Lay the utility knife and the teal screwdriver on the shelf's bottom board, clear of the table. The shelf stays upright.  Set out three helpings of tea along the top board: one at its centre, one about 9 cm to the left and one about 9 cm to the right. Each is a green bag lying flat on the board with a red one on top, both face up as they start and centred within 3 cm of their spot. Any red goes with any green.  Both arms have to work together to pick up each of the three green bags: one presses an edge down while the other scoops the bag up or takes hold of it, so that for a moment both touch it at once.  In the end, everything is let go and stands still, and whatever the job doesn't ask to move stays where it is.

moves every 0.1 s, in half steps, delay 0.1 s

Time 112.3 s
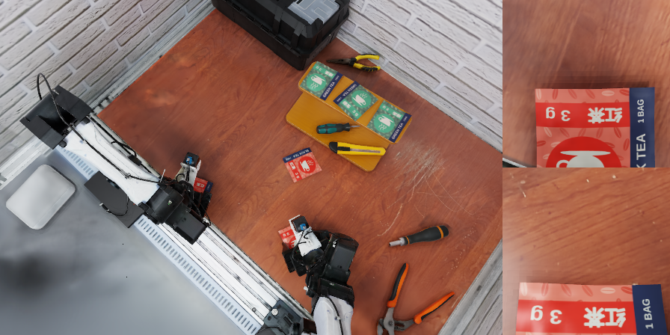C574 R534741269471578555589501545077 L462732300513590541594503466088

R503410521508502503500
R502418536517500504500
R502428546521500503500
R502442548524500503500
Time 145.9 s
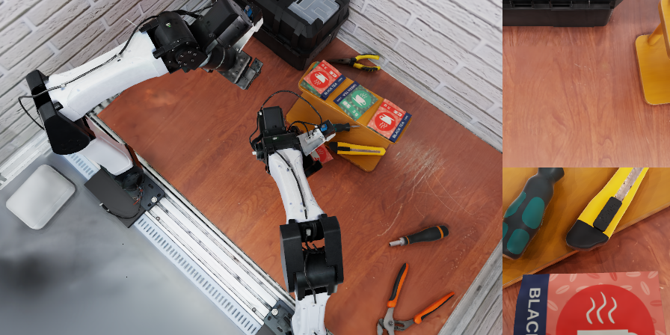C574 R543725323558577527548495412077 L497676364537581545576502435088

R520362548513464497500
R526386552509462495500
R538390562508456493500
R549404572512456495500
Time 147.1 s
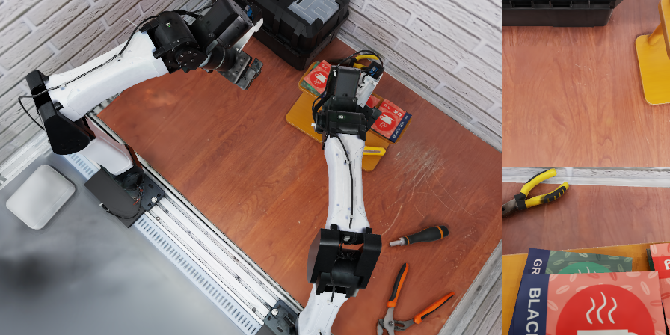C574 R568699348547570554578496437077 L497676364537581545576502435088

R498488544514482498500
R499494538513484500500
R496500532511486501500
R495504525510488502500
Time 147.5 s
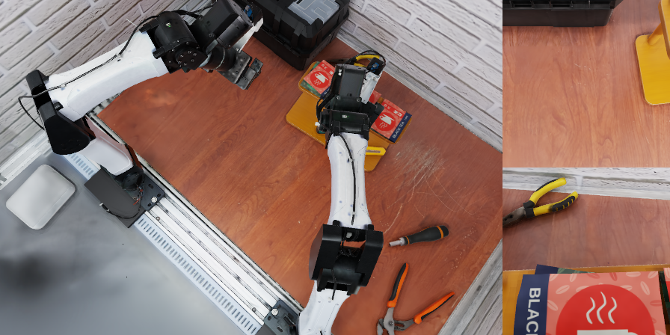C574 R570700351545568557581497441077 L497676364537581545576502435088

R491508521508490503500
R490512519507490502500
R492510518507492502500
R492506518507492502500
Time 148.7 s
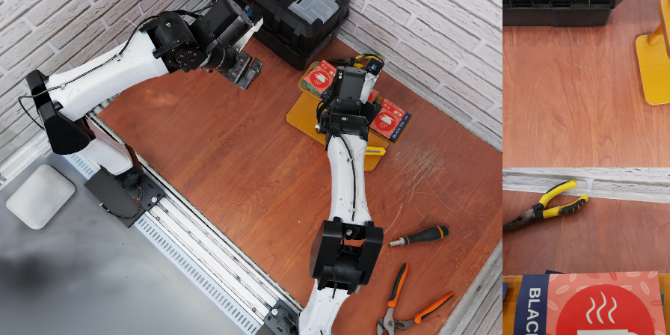C574 R569702353543567561583499444077 L497676364537581545576502435088

R500492503
R501492502
R503492500
R502494499
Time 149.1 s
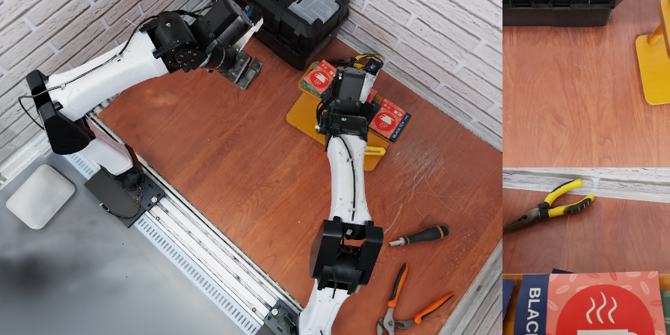C574 R569703354541567562584500445077 L497676364537581545576502435088

R502494499
R500494500
R502494499
R502494499
R502494499
R500494500502502499514
R502494499500502500513
R502494499500502500508
R502494499
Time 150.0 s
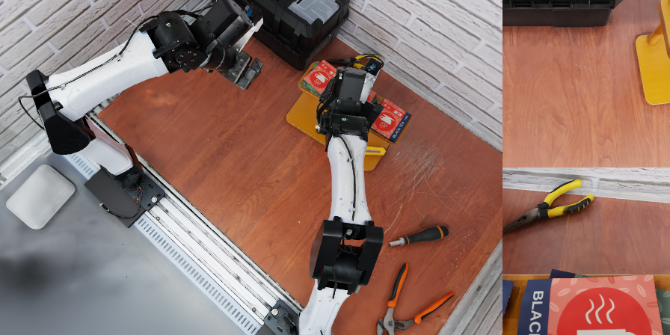C574 R569703354541567562584500445088 L497676364537581545576502435088

R502496499
R500496500
hold
hold
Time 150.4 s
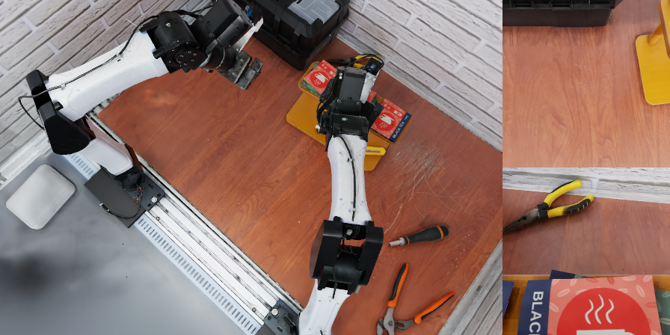C574 R569702354541567562584500445088 L497676364537581545576502435088

R501488502
R501476502
R500462503
R498460501
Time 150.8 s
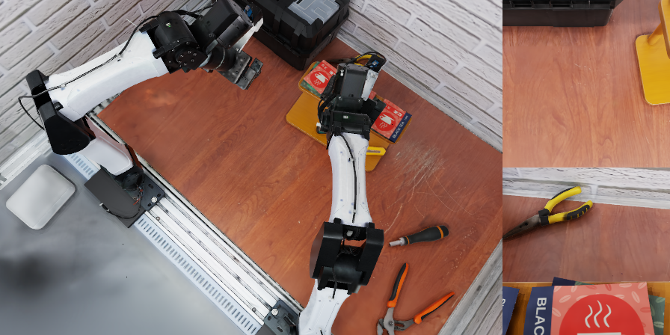C574 R569698354542566563583500445088 L497676364537581545576502435088

R497460490
R496462480493498501500
R489480451489496502500
R483490425489494502500
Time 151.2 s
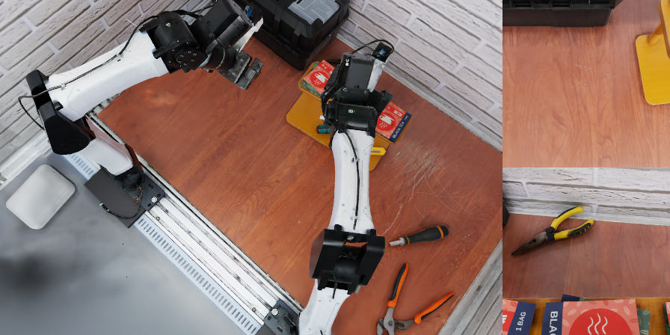C574 R569689354542565563583501445088 L497676364537581545576502435088

R480488412490494503500
R477476409494492502500
R477472415498490504500
R474486414495488504500
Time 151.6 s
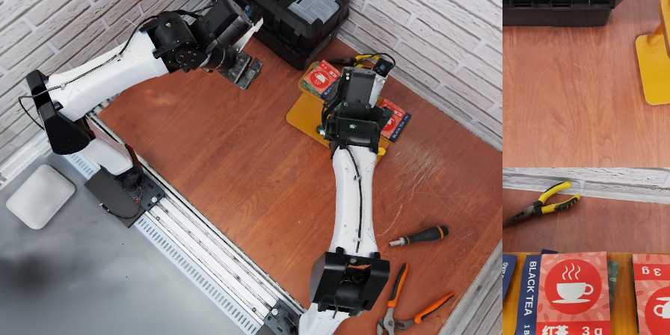C574 R568688341541569560583498445088 L497676364537581545576502435088

R474492414495488504500
R474494414495488504500
R474496414493488504500
R475496413493488504500
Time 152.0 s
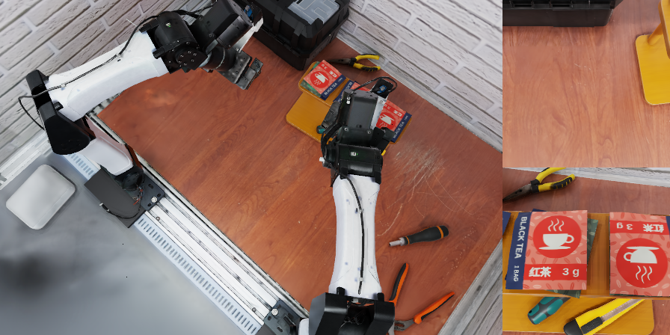C574 R565685329539570560585498447088 L497676364537581545576502435088

R476498417493488504500
R477504425493488504500
R479508436493490504500
R483512456493490504500
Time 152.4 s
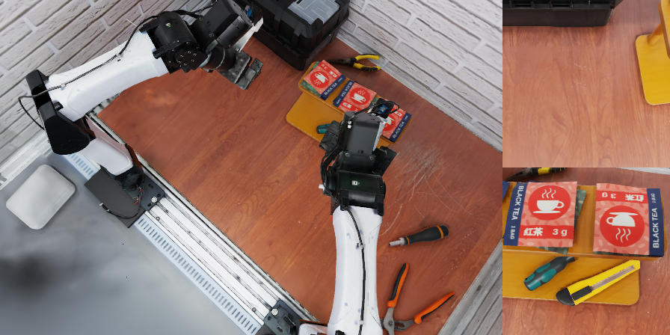C574 R562682316536571560587499450088 L497676364537581545576502435088

R486516462493492504500
R487516466493492504500
R487516464493492504500
R487512466494492502500
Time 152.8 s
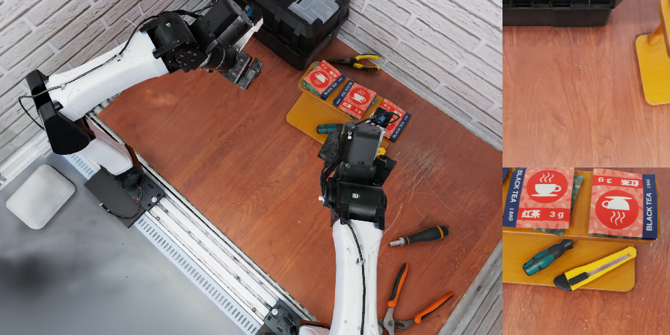C574 R561682311534573560587499451088 L497676364537581545576502435088

R487510469494492502500
R488512471494492502500
R488514471494492502500
R488516471494494502500
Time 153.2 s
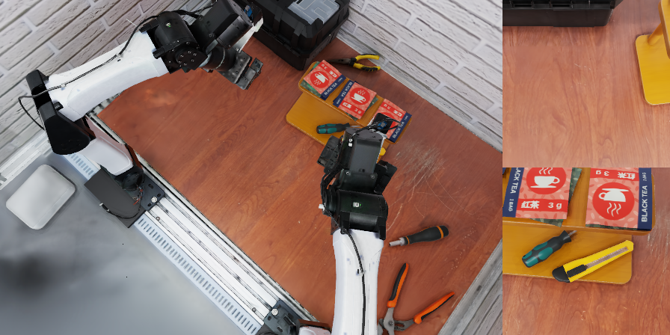C574 R561681307534573560588498452088 L497676364537581545576502435088

R489516478494494502500
R490516485494494502500
R491516489494494502500
R492516491497494503500
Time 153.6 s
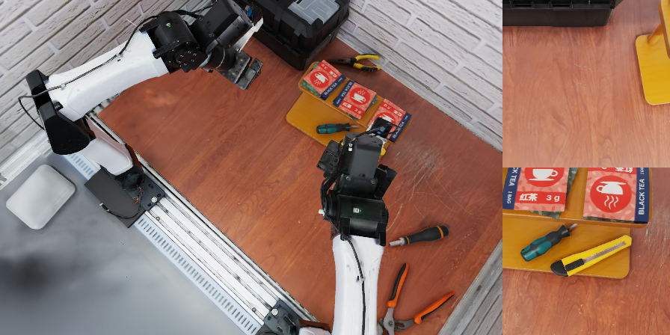C574 R560681306533573559588498453088 L497676364537581545576502435088

R492514491497494503500
R491514492497494503500
R493510495
R496504498
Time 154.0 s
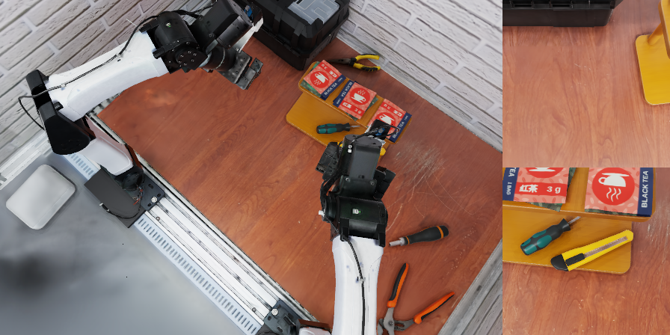C574 R560682305532575558589498454088 L497676364537581545576502435088

hold
hold
hold
hold
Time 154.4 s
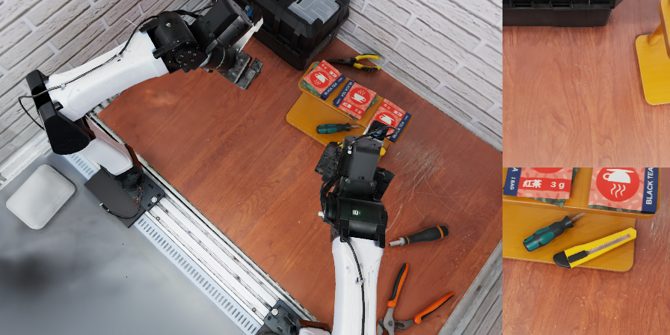C574 R559683304531575559589498455088 L497676364537581545576502435088

hold
hold
hold
hold
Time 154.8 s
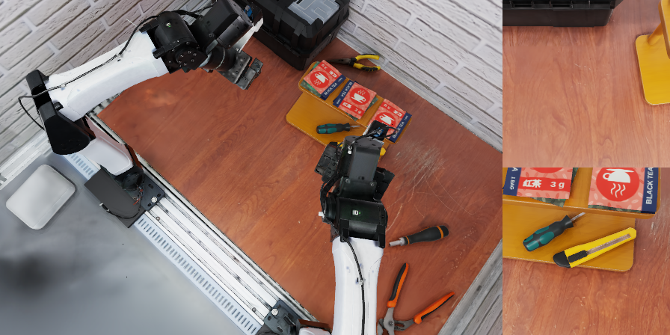C574 R559683304531575559589498455088 L497676364537581545576502435088

hold
hold
hold
hold
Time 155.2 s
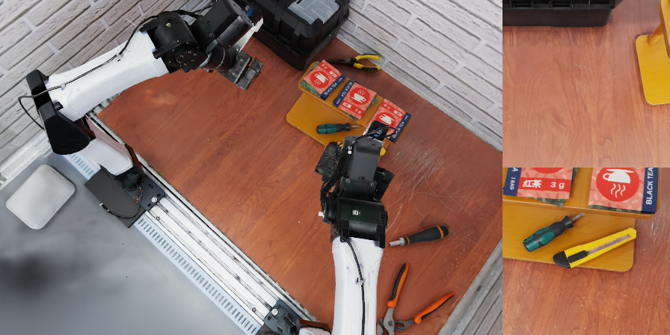C574 R559683304531575559589498455088 L497676364537581545576502435088

hold
hold
hold
hold
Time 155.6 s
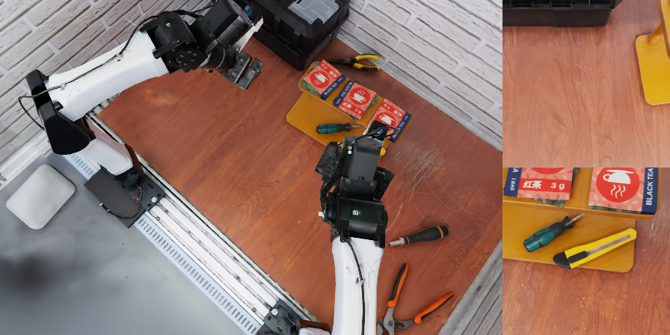C574 R559683304531575559589499455088 L497676364537581545576502435088

done
